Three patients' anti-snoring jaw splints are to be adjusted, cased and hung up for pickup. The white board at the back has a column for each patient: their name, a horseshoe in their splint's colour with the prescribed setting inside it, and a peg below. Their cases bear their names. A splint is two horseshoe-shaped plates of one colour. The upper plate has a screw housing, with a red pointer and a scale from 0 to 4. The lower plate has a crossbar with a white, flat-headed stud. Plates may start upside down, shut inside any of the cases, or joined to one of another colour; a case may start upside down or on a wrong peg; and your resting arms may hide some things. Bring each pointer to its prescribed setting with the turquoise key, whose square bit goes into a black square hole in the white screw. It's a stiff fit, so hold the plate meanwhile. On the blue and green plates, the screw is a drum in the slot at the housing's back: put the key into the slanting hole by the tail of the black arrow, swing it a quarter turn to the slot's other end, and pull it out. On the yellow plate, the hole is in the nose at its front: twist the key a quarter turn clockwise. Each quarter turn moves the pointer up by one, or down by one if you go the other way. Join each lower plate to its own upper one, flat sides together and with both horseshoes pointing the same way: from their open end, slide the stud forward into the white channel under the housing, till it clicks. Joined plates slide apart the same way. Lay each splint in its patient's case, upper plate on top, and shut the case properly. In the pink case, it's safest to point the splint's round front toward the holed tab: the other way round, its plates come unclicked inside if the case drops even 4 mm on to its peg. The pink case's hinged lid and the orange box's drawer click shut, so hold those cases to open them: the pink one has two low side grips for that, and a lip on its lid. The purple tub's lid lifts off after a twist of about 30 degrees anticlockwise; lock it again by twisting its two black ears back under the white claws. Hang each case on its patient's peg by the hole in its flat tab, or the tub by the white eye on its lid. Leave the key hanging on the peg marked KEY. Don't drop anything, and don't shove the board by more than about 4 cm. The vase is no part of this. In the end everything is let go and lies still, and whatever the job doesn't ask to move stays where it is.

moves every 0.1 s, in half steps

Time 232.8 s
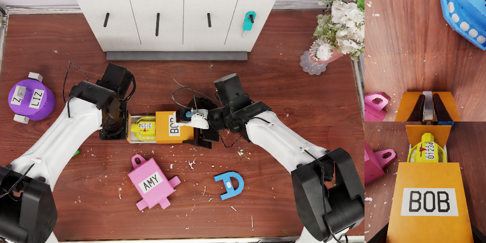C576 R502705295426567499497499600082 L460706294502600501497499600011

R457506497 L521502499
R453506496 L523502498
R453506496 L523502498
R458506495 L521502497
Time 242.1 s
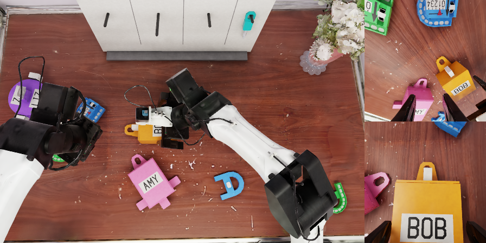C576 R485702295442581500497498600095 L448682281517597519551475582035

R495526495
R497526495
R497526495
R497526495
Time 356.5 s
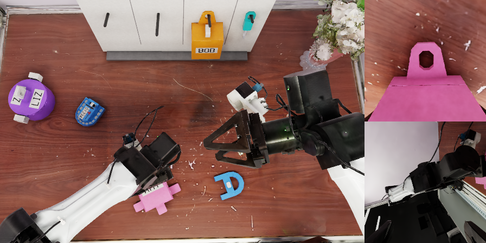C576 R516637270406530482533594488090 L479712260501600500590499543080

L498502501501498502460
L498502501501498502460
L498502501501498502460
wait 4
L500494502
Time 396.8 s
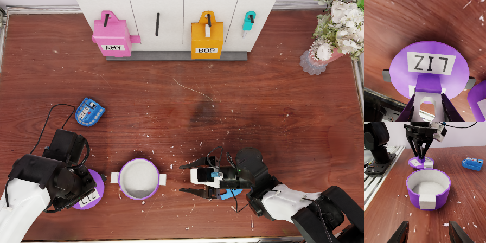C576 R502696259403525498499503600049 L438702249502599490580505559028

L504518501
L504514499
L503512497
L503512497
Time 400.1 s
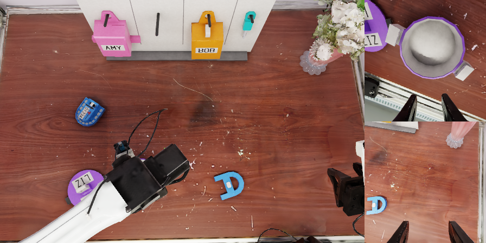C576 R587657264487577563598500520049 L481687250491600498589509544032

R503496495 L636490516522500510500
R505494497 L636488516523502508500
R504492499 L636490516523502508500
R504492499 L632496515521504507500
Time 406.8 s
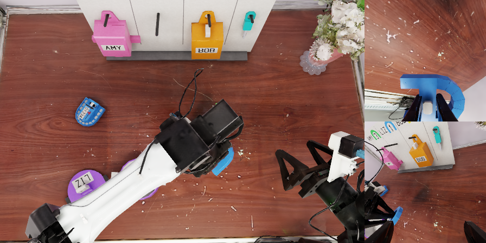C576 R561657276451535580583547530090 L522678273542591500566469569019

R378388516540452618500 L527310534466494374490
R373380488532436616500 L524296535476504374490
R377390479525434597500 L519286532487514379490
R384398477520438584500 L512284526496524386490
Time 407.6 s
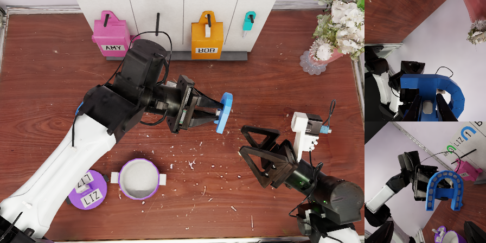C576 R533643277415484551519580557090 L522648289593535492527446580019

R510470502512506509500 L503420466511518472490
R509482506507508506500 L501432465510514478490
R508488508505508505500 L500438467511514482490
R508492508503508503500 L498438467511512482490
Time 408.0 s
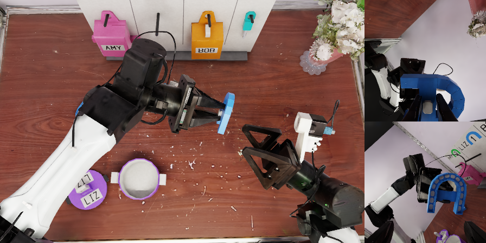C576 R534640277416479550517578561090 L523644288595530489526445579019

R506494508503506503500 L497440472510510484490
R505498505 L497452479510508486490
R503500503 L499474489506506493490
hold
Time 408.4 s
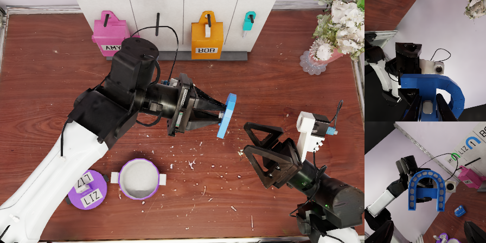C576 R534639277418477552518577561090 L522636285596523487525439575019

L503512503
L503514505
L503512505
L502512507
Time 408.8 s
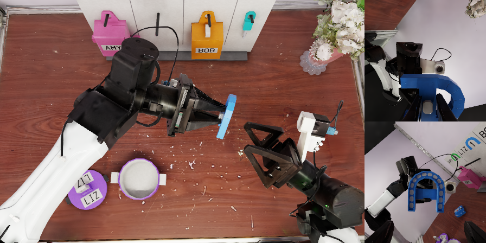C576 R534639277418477552518577561090 L522636285596523486525439575019

L502512507
L502508507
L503504505
L501498504
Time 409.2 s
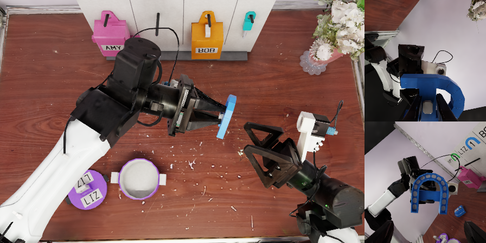C576 R534639277418477552518577561090 L522638285596524486526440576019

L501496502
hold
hold
hold
R498498501
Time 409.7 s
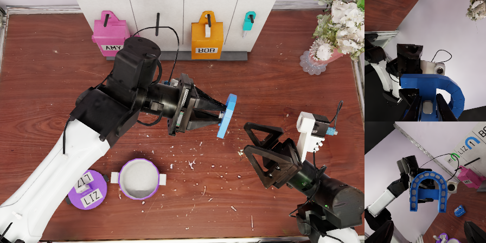C576 R534639277418477552518577561090 L522637285596524486526440575019

R495498503498500500500
R489496510
R483492516496500501500
R473486524
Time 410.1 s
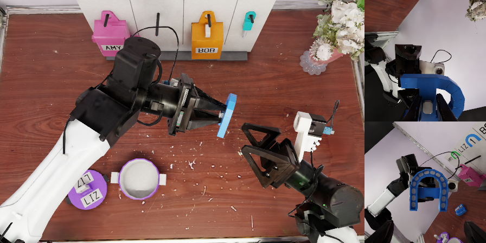C576 R533640278417478551517578560090 L522637286596524487526439575019

R471480532496504501500
R479480528
R483482527500506500500
R483486525
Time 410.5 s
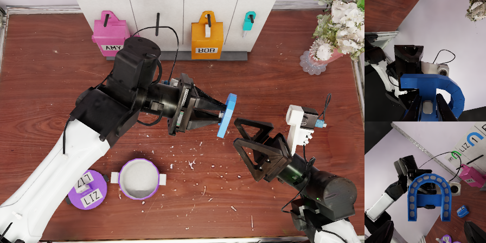C576 R529638280417479552516579559090 L522637286596524487526439575019

R481484526
R487484519
R487484519
R485484517
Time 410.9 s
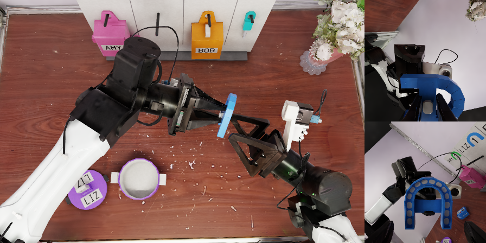C576 R527638282417479552517580558090 L522637286596524487526439575019

R483484518
R487484517
R489486518
R490488514
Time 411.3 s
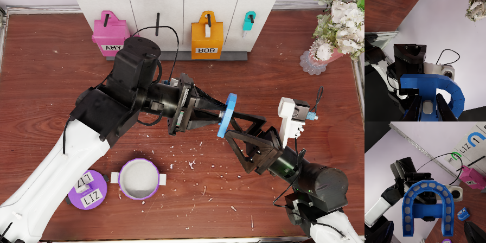C576 R525637283418479553517580558090 L522637286596524487526439575019

R491488512
R493486511
R496486509
R496486509
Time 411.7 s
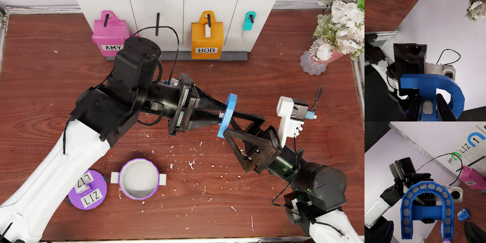C576 R525637284418479553517580558090 L522637286596524487526439575019

R496488509
R496490507502502500460
R497496503500502500460
R500500502498500500460
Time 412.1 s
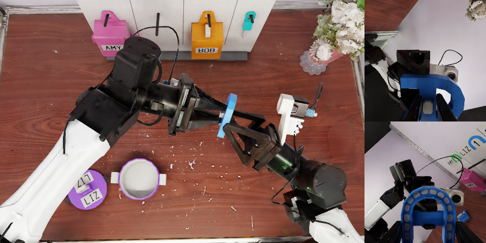C576 R524636285418479554518579558066 L522637285596524487526439575019

R498498500500500500460
R498498500500500500460
R498498500500500500460
hold
hold
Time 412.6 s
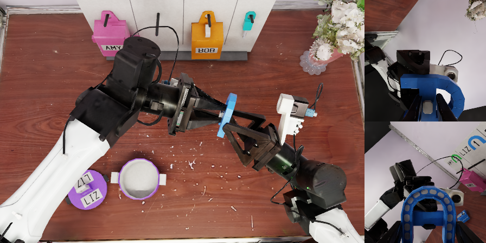C576 R524636285418479554518579558066 L522637286596524487526439575019

hold
hold
L500502500500500500522
L500502500500500500522
L500502498500500500519
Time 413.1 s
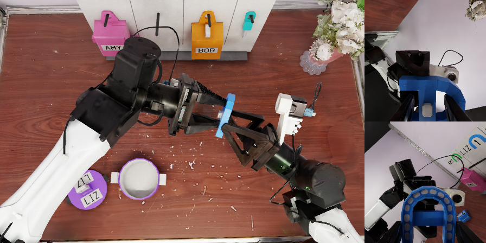C576 R524636285418479553518580558066 L522637285596524487526439575039

R504500499
R504500499 L497502503
R504500499 L497498503
R504500499 L497498503
L498498501
L486496505
L474494506
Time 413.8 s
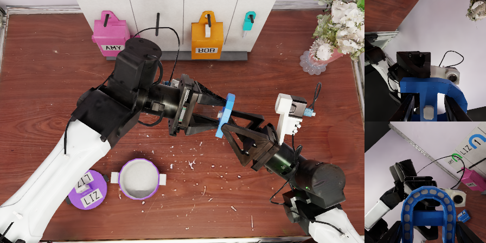C576 R524636285418479553518580558066 L522638285596524487526439575039

L462490503
L454486503
L455482499
L461476490
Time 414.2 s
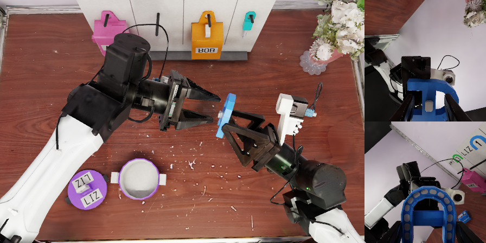C576 R524635285418478553517579559066 L517640288596526489525441577039

R500504500 L467468485501506496500
R500506500 L473464483503506495500
R500504500 L473460483504506493500
R500504500 L475456485506506493500
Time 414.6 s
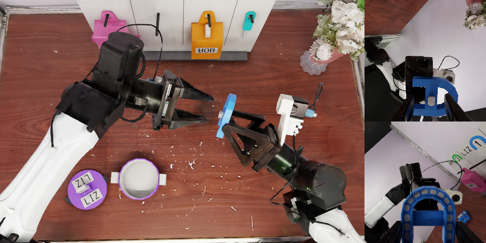C576 R524636285418478553518579559066 L514640289596526488526442577039

L473454485506506493500
L475456485506506493500
L479458484504506493500
L486462484504504493500
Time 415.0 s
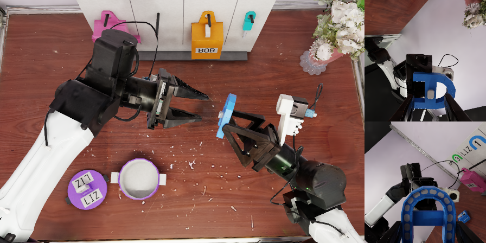C576 R524636285418479553518579559066 L512639289596526488526442577039

L490460483504504493500
L490460483504504493500
L492462483503504495500
L491464485503504495500
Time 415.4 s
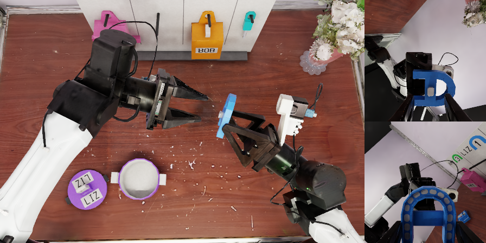C576 R524636285418479553517579559066 L512638288596526487526441577039

L493468488503504495500
L494476492503502495500
L495488495
hold
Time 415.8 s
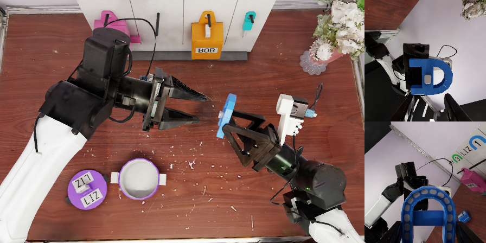C576 R524636285418479553517579558066 L510634287596523486525439575039

L501506502
L501508502
L501508504
L490518508507498506522
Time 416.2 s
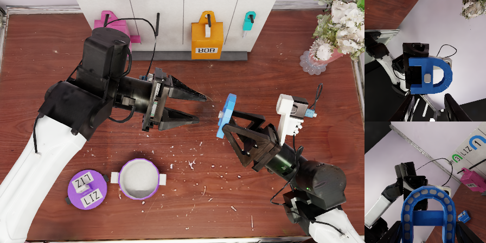C576 R524636285418479553517579558066 L510634286596523486525439575045

L477528511516494510522
L443554521537488524512
L414578530557484537500
L388600533571486553500
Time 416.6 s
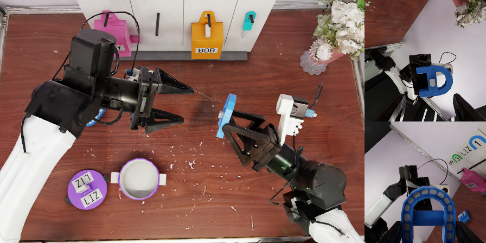C576 R524636285418479553517579558066 L502639290595532497527429565061

L378612533578492565500
L374622532578506576500
L369628528575516585500
L365630529567530592500
